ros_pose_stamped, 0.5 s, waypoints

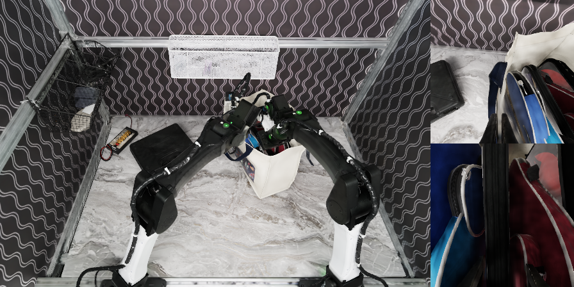R 462 -129 164, 40 15 -90, 37 -93 0, 41. L 476 7 245, 79 3 -61, 7 -100 3, 7. Camera -119 61 888, 62 -1 -78, 0 -100 1
right_pose: {position: {x: 0.4615, y: -0.1294, z: 0.1639}, orientation: {x: -0.959, y: -0.182, z: -0.215, w: 0.039}}
right_gripper: {position: 0.0409}
left_pose: {position: {x: 0.4756, y: 0.0074, z: 0.2453}, orientation: {x: 0.898, y: 0.037, z: 0.439, w: 0.000}}
left_gripper: {position: 0.0071}

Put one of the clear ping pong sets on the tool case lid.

right_pose: {position: {x: 0.4643, y: -0.1286, z: 0.1489}, orientation: {x: -0.959, y: -0.184, z: -0.214, w: 0.039}}
right_gripper: {position: 0.0000}
left_pose: {position: {x: 0.4718, y: 0.0073, z: 0.2372}, orientation: {x: 0.904, y: 0.014, z: 0.428, w: -0.009}}
left_gripper: {position: 0.0000}
